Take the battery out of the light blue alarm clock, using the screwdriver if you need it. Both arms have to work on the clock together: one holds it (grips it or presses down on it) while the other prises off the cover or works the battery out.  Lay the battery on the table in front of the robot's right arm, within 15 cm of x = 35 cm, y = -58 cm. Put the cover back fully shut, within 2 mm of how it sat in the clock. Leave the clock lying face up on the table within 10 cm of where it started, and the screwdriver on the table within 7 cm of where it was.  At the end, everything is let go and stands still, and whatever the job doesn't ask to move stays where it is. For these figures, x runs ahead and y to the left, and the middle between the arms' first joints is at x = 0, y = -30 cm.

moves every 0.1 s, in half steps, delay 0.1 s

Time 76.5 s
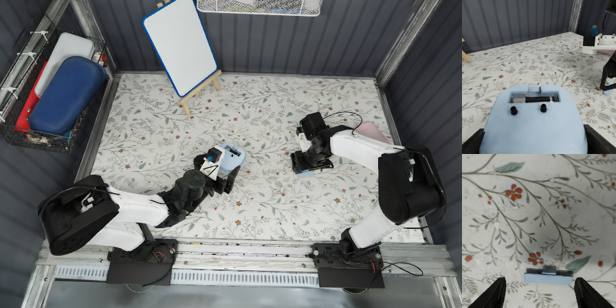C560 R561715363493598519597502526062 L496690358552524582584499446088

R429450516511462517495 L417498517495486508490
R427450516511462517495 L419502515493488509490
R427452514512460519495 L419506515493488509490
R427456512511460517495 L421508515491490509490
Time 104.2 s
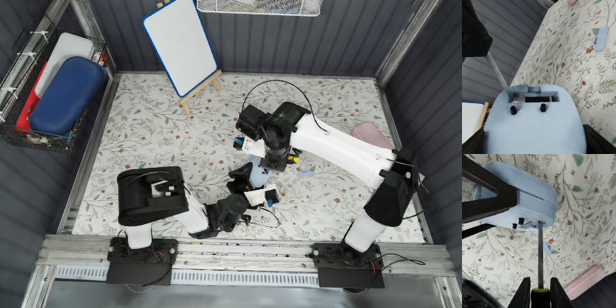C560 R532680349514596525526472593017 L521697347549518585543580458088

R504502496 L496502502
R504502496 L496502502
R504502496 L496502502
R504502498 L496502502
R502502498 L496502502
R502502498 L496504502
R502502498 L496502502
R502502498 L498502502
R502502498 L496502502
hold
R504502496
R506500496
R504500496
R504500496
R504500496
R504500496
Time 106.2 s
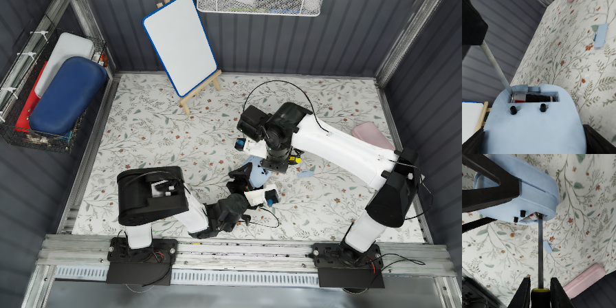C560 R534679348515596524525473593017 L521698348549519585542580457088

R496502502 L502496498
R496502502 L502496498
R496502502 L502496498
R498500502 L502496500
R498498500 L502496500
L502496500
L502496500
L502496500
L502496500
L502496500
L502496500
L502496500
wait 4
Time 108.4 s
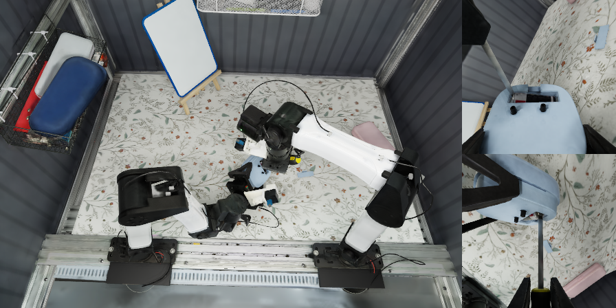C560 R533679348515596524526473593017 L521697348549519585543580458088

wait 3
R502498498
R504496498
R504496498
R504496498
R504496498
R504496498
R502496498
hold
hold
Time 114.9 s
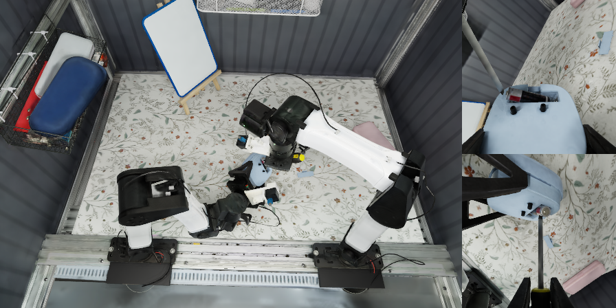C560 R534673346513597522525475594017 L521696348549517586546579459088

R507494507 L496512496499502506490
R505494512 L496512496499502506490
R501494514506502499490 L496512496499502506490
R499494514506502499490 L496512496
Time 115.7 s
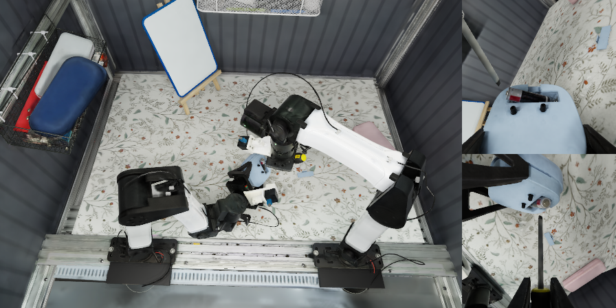C560 R535673345514597521524476594017 L520697348549518585544580458088

R499496514506502499490
R499498510
R499500508
R500502504
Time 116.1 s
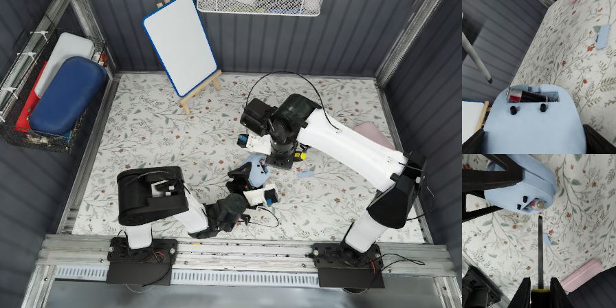C560 R535672346514596523525474593017 L520697348549519585543580458088

R500504502
R500504500
R498504500
R500504500
hold
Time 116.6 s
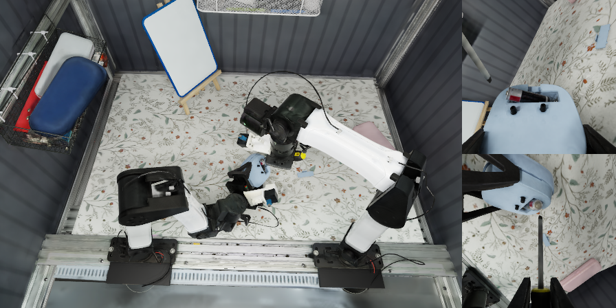C560 R535672347514596524524473593017 L520697348549519585543580458088

hold
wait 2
R491504511499496506490
R484508525495490512490
R478510530493486517490 L473494510495494492490
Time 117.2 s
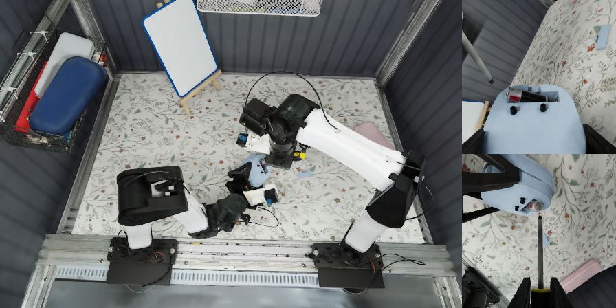C560 R534672348514596524524473593017 L520697348549518585543580458088

R472510530491484517490 L443488519492488483490
R466510523494480519490 L420484527488484477490
R469506513493484515490 L444486521490486479490
R469508513493484517490 L447486519488488477490
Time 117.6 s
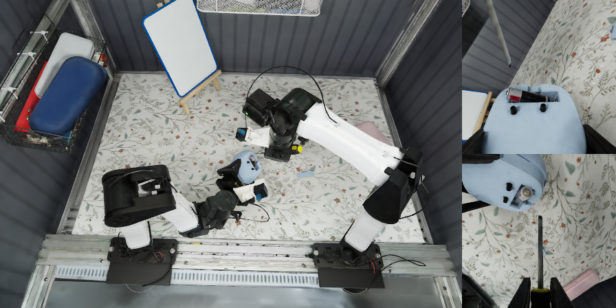C560 R532674353507597523522476595017 L511695351545518587550576459088

R467512515491482517490 L441492519486488475490
R463516519492482519490 L422494523484484475490
R467510513493484517490 L443498519488488481490
R461512513494482519490 L447498517486490481490
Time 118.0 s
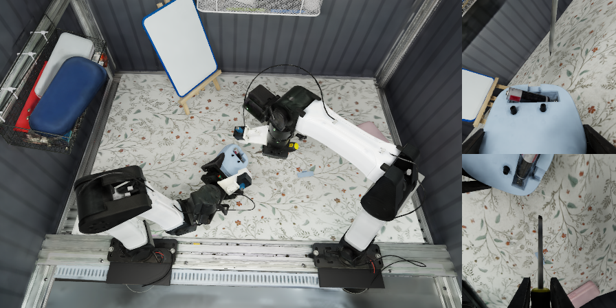C560 R530676355502598520518480596017 L500691354540516590562567460088

R457512514492480521490 L443502519484490479490
R451516518492480523490 L424500523482486477490
R459512514494484519490 L447502517486490481490
R453514512494482521490 L451508514485492483490
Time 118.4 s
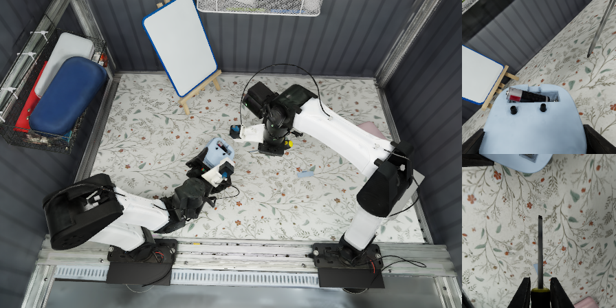C560 R526678358494598517513484598017 L489688358534515593573558464088

R447514511492480525490 L445514515481492484490
R441518515490478527490 L427508520480488480490
R451514512492482523490 L449508514485492483490
R447514511494480525490 L455518512481496486490
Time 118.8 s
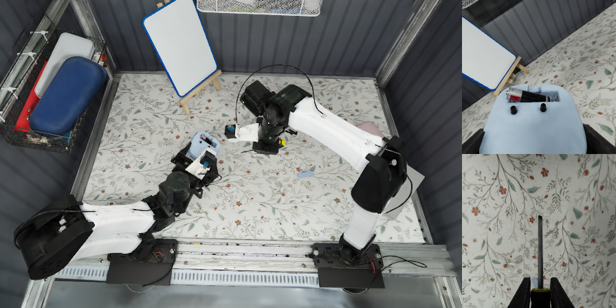C560 R521682360487598513507488599017 L478684362528514595582547468088

R439516511492478527490 L451524512477496486490
R431522514493476531490 L429514518476492480490
R443518511492480525490 L453510512483496483490
R439518509492478527490 L461518511479500484490
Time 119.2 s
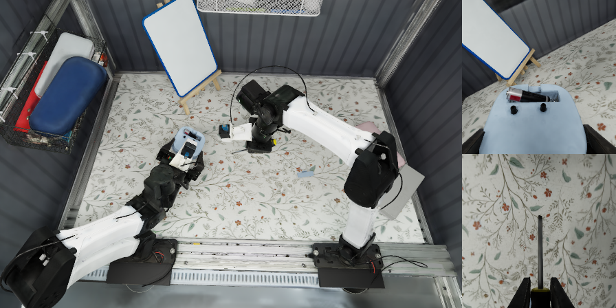C560 R514686362478597508501492600017 L466682365522516596589537474088

R432518508492476529490 L461516513478500482490
R421524511491474533490 L438504521478494476490
R436516507492478527490 L461488515486498479490
R432516508492478529490 L467480517488500477490
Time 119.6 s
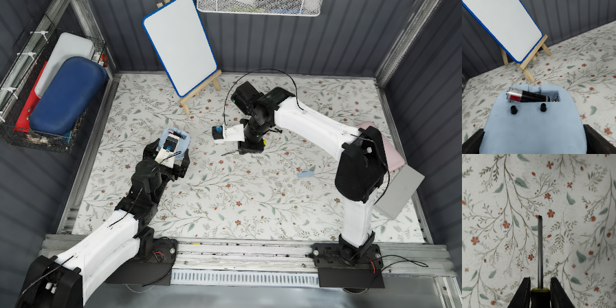C560 R507691364469595502493495600017 L454685368516523596593528478088

R426516508491476533490 L466478521488502475490
R414522509491472537490 L440474527486494471490
R432518504491476531490 L462474521490498475490
R432518502491476531490 L470472521492502475490
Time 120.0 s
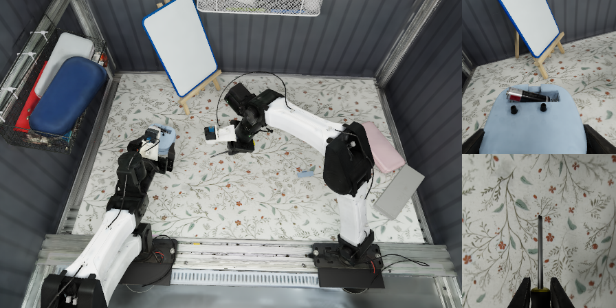C560 R498696366460592496485498599017 L443683371511526596597517484088

R426514504491474533490 L466478523490502473490
R414518507491472537490 L440474529487494471490
R434514502491478531490 L460472525494496476490
R432518498489476531490 L493476517499504484490
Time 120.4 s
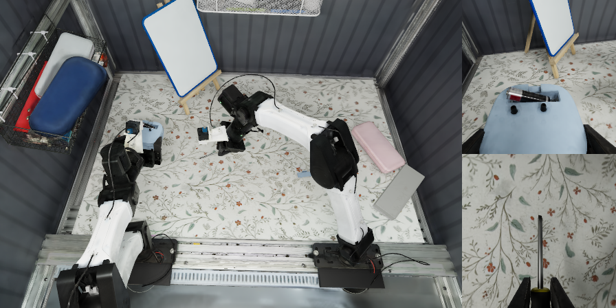C560 R488702369451586488476500597017 L431682374507532594600504491088

R424518498489472535490 L515482509501510490490
R418516501489472537490 L513482507501508492490
R429534496489474533490 L509480507501506494490
R443536489488476529490 L507480509502504496490
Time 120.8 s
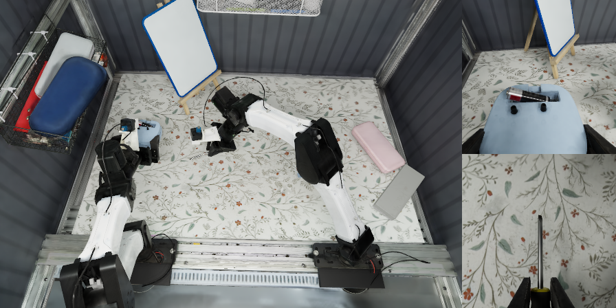C560 R481707371444581481469500595017 L433682374511533594599501488088

R453526490490480525490 L505482510
R465520489494484523490 L501490506
R475514488496488518490
R481514486495490516490
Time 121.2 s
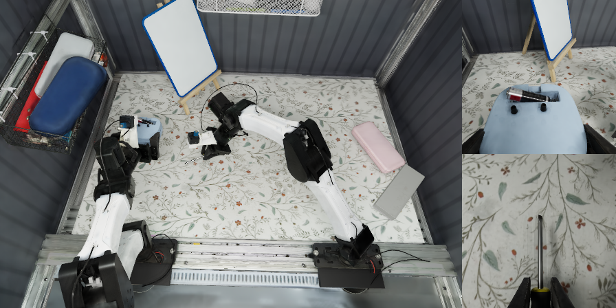C560 R476714372441577476463500593017 L433680375513532594599499487088

R487520483493492513490
R490524479493492511490
R492526479491492509490
R492524479491492509490
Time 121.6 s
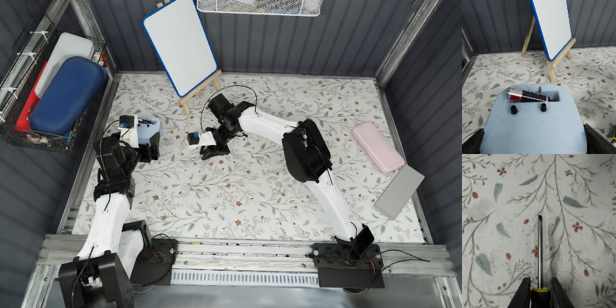C560 R475716372439576477463498593017 L433679375513532594599499486088

R490520481493492509490
R492520481493492509490
R492522481493492509490
R492520479491492509490
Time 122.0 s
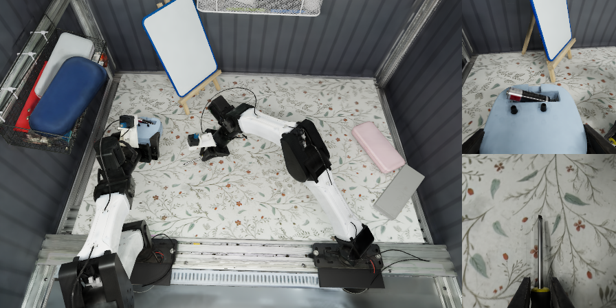C560 R475718373439576477463498593017 L433679375513532594599499486088

R494518478491492507490
R494512478491492507490
R494508478491492507490
R494506478491494509515
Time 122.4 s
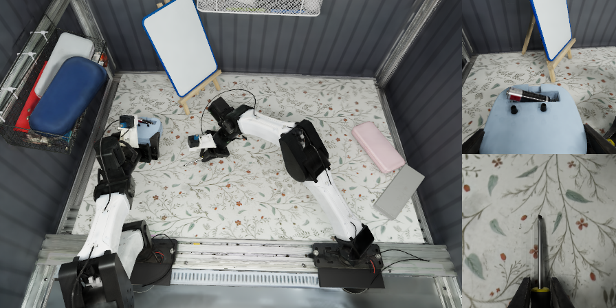C560 R475719373439576477462498593017 L433679375513532594599499486088

R494506478491494509515
R494504480493494507514
R497500486494496504500
R497500492
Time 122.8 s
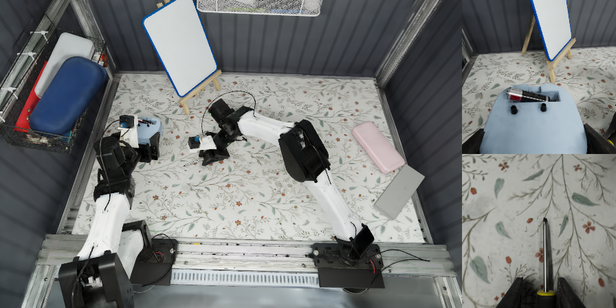C560 R474720371437573474461500592030 L433679375513532594599499486088

R497502494
R500504496500498500516
R502506498500500498516
R502506498500500498509
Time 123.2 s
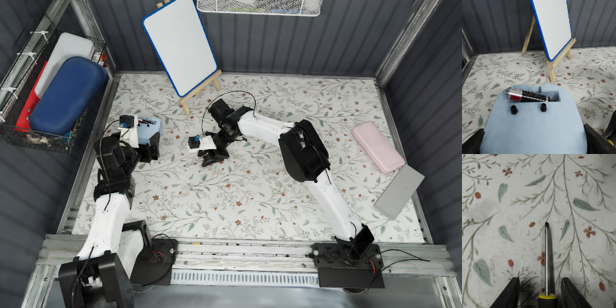C560 R474719370436572472460500592042 L433679375513532594599499486088

R502506498
hold
hold
hold
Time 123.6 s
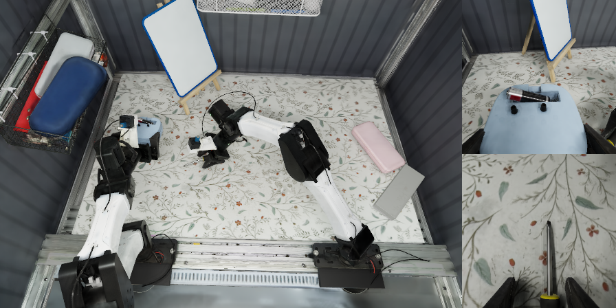C560 R474720370437572472460500592046 L433679375513532594599499486088

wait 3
R502476502
R506452501500502498500
R522426504499508494479
R535402511499514490479
R533400515501516494487
R546386522503522492500 L529506491500506500490
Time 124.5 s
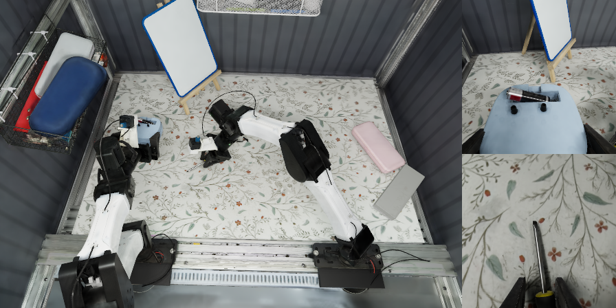C560 R476718368440574470461506592026 L433679375513532594599499486088

R558384525501526490500 L557512483500512500490
R576390526499530484500 L580516475502516500490
R588398523496534480500 L583530467498516498490
R592404518494534476500 L577544465494512499490
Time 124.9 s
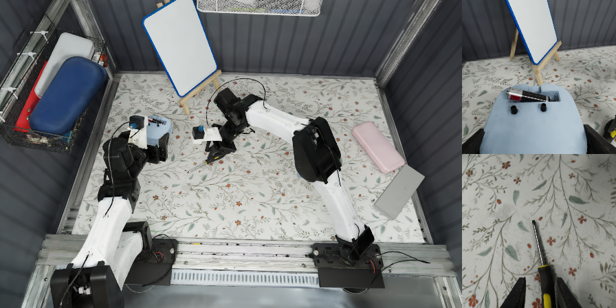C560 R482706370440576475470508595026 L444678373521529593597501477088

R591408512492534477500 L574546468494510499490
R587414509492534477500 L572544470494508499490
R583412509494536476500 L570540472496508498490
R581408509498536478500 L566532474500508498490
